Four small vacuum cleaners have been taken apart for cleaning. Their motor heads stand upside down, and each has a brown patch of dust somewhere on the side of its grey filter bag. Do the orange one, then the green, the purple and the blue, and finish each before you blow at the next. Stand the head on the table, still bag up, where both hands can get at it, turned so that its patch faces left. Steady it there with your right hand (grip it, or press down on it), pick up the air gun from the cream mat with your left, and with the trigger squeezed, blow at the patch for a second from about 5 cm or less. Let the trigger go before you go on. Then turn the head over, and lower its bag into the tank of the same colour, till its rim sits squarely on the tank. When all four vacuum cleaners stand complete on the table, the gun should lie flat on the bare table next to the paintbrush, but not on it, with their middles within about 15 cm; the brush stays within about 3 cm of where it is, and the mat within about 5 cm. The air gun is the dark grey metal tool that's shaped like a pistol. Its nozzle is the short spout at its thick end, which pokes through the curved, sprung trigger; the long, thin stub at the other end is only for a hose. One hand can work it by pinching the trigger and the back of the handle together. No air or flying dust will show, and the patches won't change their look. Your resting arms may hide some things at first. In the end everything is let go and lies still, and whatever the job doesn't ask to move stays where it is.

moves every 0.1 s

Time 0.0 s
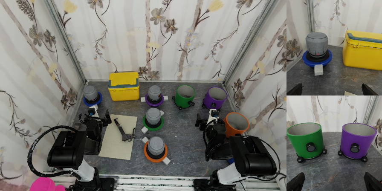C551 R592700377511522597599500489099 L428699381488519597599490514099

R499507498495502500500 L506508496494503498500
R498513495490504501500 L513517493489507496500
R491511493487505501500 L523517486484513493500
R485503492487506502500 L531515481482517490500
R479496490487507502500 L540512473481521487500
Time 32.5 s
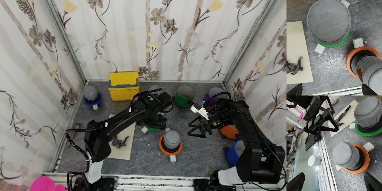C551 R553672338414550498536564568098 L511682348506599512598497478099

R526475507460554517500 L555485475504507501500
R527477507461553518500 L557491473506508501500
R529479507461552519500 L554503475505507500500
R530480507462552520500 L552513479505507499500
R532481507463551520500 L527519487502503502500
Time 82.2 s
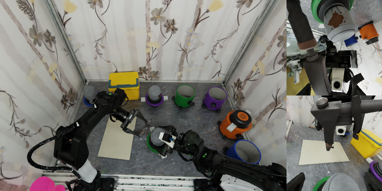C551 R511682334413520545538470587098 L497667336582545465551468580069

R483461512515509520500 L502489498500499493490
R484462515512507517500 L502494499500500496490
R487461515511506515500 L501498500
R491456513510505515500
R494453510510504515500
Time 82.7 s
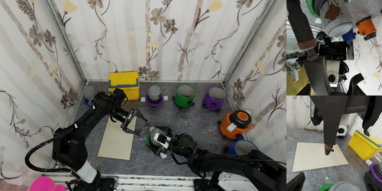C551 R506684336415516549543469585098 L498665336585541466549466580069

R496453508510504514500
R497457507510503513500
R497459507509503512500
R497459507509503512500
R498463506508502511500
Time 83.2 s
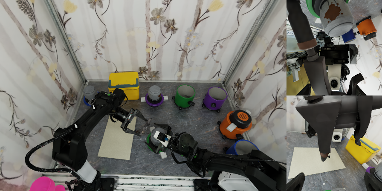C551 R505679338415510551546468583098 L498665336585541466549466580069

R499471503507502509500
R500480501505501507500
R500488500503500504500
R500493500502500502500
R500498500
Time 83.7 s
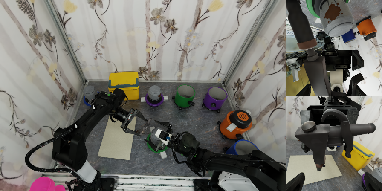C551 R505673338415501553549467580098 L498665336585541466549466580069

hold
hold
R500502500
R500502500
R500502500
hold
R500502500
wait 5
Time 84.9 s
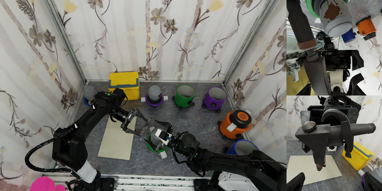C551 R505673338415502553549467580098 L498665336585541466549466580069

hold
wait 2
R495499503
R489497507501500501500
R479500513
R471506517499500499500
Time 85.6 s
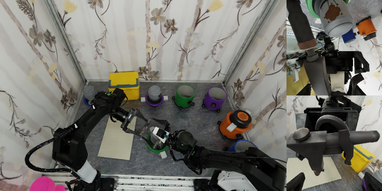C551 R501672341415502553549467580098 L498665336585541466549466580069

R476504516
R483498512499500499500
R493492505500500501500
R497493501
hold
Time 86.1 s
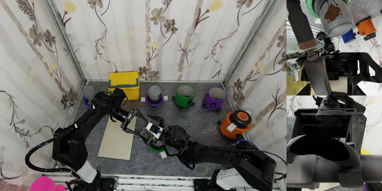C551 R495670344415502552549467581098 L498665336585541466549466580069

hold
hold
hold
hold
hold
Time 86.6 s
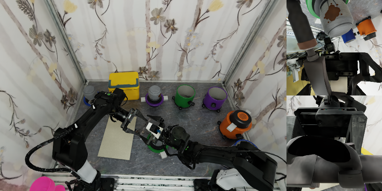C551 R495670344415503552549467581098 L498665336585541466549466580069

hold
R500499499501500501460
R500499500501500501460
R500499500501502501465 L499501498
R499500497501502502479 L499502498498500501483
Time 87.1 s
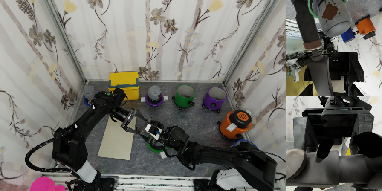C551 R494671342414504550547467582066 L498664336585540466549464580063

R499500498501502502480 L499502499498500501483
R501500500501503502480 L499502499498500501483
R501500501502503501490
R502499501502502501490
R502499502502502501490
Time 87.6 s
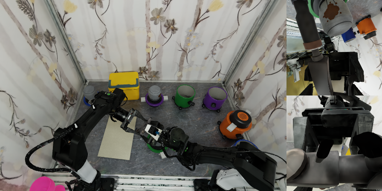C551 R494671342414504551547468582066 L497664336585540466549465580063

R502499502502502501490
R502499502502502501490
R502499501502502501490
R502498501502502502490
R501498501
R501497502
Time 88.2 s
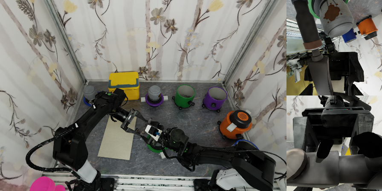C551 R494672342414503552548468582066 L498665336584541465550465579063

R501497502
R501496502
R501497502
R501497501
R501497501501501500534
R501497501501501500534
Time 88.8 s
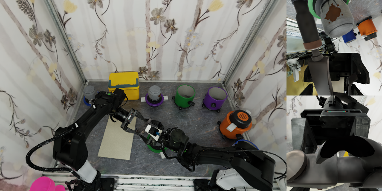C551 R495670343416500554551466579086 L497665336584541465549468581063

R500499500500500500525
R497508495496496497500 L502497498504502497490
R496509495496496497500 L502497497505502497490
R497509495496496497500 L502497498505502497490
R504511491495496496500 L502497498505502497490
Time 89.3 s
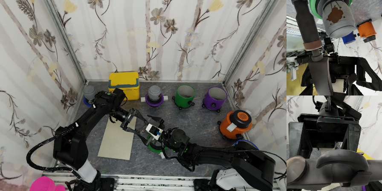C551 R495669343417499556553465578098 L497666337585541466548470583063

R511512487495496496500 L501497498505502498490
R525519479491496494500 L495507500510505503490
R535530474486496490500 L488516502515509509490
R536534480480497487500 L479530511524514518490
R533535490476498486500 L471540520530519526490
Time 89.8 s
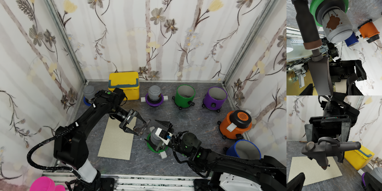C551 R507669336416505554550470581098 L495669338579551466557460572063

R528539497472499484500 L465548530534523531490
R525544498468499481500 L460552534535525535490
R524538498466499482500 L457552536535528537490
R525532498465500483500 L455550539536529538490
R519530505470501487500 L455548542535530538490
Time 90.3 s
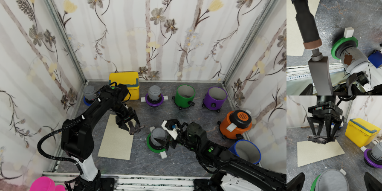C551 R518675340422535552551488585098 L483685349545586476587464534063

R513529511475502490500 L456545545535531538490
R505535506481500492500 L461540542531528535490
R500537499485499494500 L464537537526524533490
R497526494490497497500 L471531527519518527490
R498517494493498499500 L476524521513512521490
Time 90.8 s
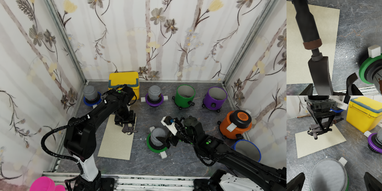C551 R520683343426549547553498585098 L475697357513599493599487498063

R498514494495498499500 L482515518510507515490
R499513495495498499500 L486510515507504512490
R499513495495498499500 L488507513506502510490
R499512496496498499500 L489507511505502510490
R499511496496498499500 L489507510505501509490
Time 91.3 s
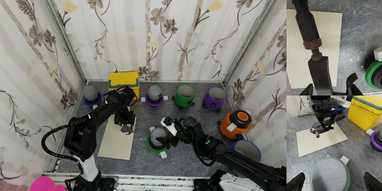C551 R520685343426550545552499585098 L473698359509600497599490494063

R499507497 L490507510504501509490
R500502498 L490506509504501508490
L491504507503500507490
L493501505503500505490
L495499503502500503490
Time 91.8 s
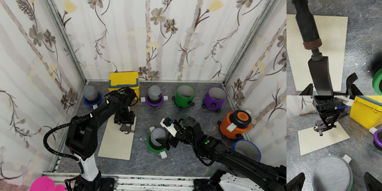C551 R519687342426551543551501586098 L471700361502600500600498493063

L498499501
hold
hold
hold
R499500501503501502500
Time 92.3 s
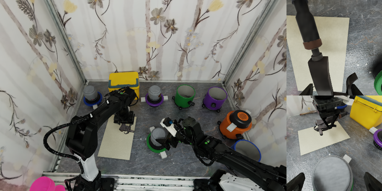C551 R519687342426551543551501586098 L471700361501600500600499493063

R498499501505502504500
R494512503504502503500
R490521507504501502500
R488524509503501501500
R489524508
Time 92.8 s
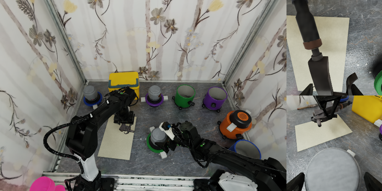C551 R519698341427554542551503586098 L471700361501600500600499493063

R490512507503501502500
R491504507504501502500
R493498506504501502500
R494497504504501501500
R496497503503501501500
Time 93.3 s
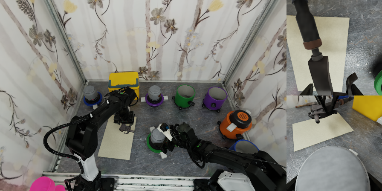C551 R517702342426553542551502586098 L471700361501600500600499493063

R497498503
R497498503
R498499503
R498499502
R498499501
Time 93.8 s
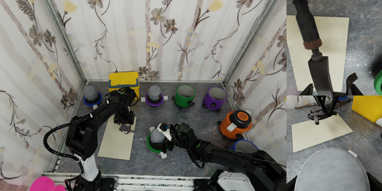C551 R517701343426552543552501586098 L471700361501600500600499493063

R499499501
hold
hold
hold
R500500500500500500471
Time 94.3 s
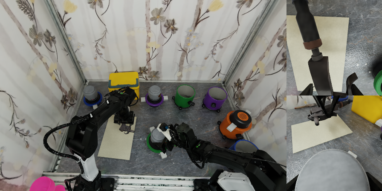C551 R516701343426551544552501586093 L471700361501600500600499493063

R500500500500500500471
R501500501500500500483
R501500501500500500483
R500500500500500500483 L509499499499502500490
L518499497499503500490
L537499497499508500490
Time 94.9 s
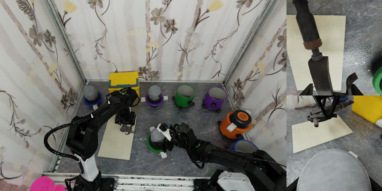C551 R516701343426551544551501586088 L474699360501600500599499489063

L552500500500510500490
L548502503500509500490
L536503503500506500490
L515502503
L503501505
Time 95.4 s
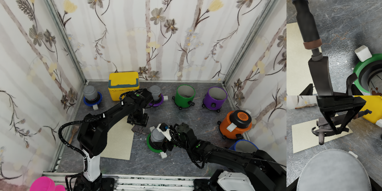C551 R516701343426551544551501586088 L490699359502600500597498475063

L499501505499497501490
L499502505499497501490
L500502505
L500502505
L499502503
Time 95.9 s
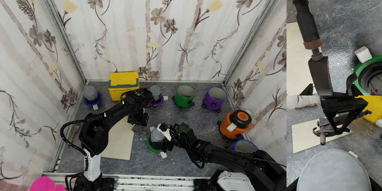C551 R516701343426551544551501586088 L490700359502600500597498477063

L498500503
L498500502
hold
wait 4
L495496503
L489491506501501500490
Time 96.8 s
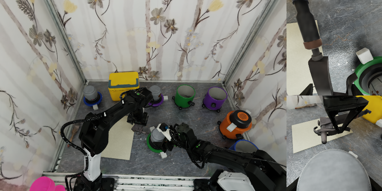C551 R516701343426551544551501586088 L489700360501600499598498478063

L472498506502498499490
L458507504503495498490
L447520496504493498490
L446525492505493498490
L452529491507494497490
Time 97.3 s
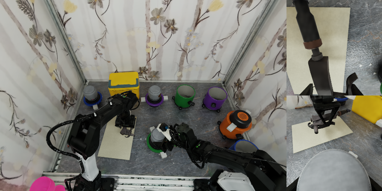C551 R516701343426551544551501586088 L469708358500600496600499492063

L458534493508494497490
L471534496507497498490
L482532500507499498490
L495524505507502498490
L500520506506502498490
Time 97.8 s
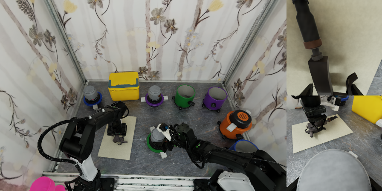C551 R516701343426551544551501586088 L459721353501600498600499499063

L500516504504502499490
L499516500502502500490
L498513497
L497509497
L497506497
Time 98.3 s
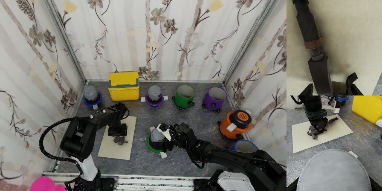C551 R516701343426551544551501586088 L459724354502600500600498499063

L497505497
L497505497
L497505496
L497505496
L498503498
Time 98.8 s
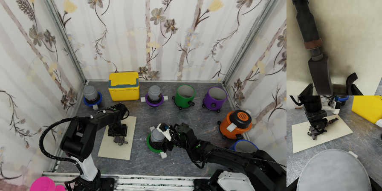C551 R516701343426551544551501586088 L459725354502600500600498498063

L498502498
L498502497
L498502497
L499501498
hold
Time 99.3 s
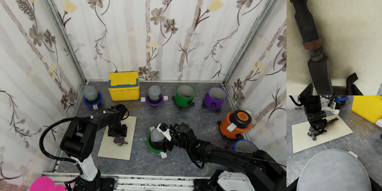C551 R516701343426551544551501586088 L459726354502600501600498497063

hold
hold
R500500500500500500514 L499499499500500500538
R500500500500500500512 L499499499500500500538
R500500500500500500510 L500499499500500500526
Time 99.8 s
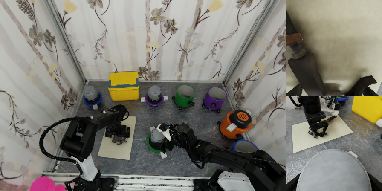C551 R516701343426551544551501586098 L459726353503600499600497496099

L499498503
L501498503
L502498502
R505499496497500498500 L501489496498500500500
R510499491495499495500 L498480490495500501500
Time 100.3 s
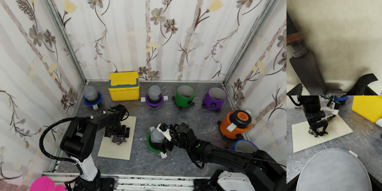C551 R517702342427553543551502586098 L457726353500600499600500496099

R515481487494500496500 L504459490496497501500
R518461486495500497500 L511441493499495500500
R524440499491512511500 L528433492501495499500
R529433509485523523500 L542434487502496500500
R539454516475533531500 L552441480501497500500
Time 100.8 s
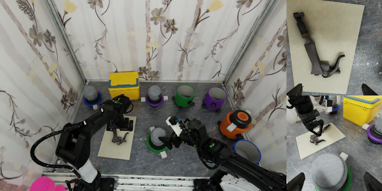C551 R526683343428546551563514576098 L467703353502600504600498498099

R542470519469537535500 L553446478500496501500
R544481521466539538500 L551449478501494501500
R544487521466540540500 L551452480502493502500
R545490521466541541500 L553463480502493504500
R546492521467541542500 L555472480503494505500
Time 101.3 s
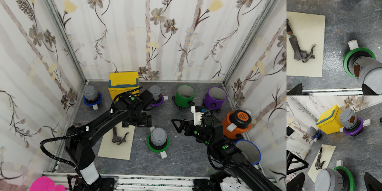C551 R543674353441538571571566524098 L493681348505599513600495498099

R548492522469542542500 L559481480504494505500
R549488523471543543500 L562486481506495505500
R544483522476540539500 L556503486506497503500
R540479522481536535500 L547519490505499501500
R530482516487526525500 L522528494502498503500
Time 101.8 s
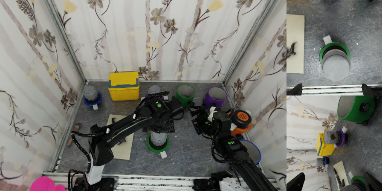C551 R560671362462541583531590470098 L516677340504598520600496497099

R523486512491519517500 L508527500501497504500
R513490505496511510500 L502521502500498503500
R508491503498507505500 L503514501
R505492501500504502500 L505509501
R505492501 L504507501
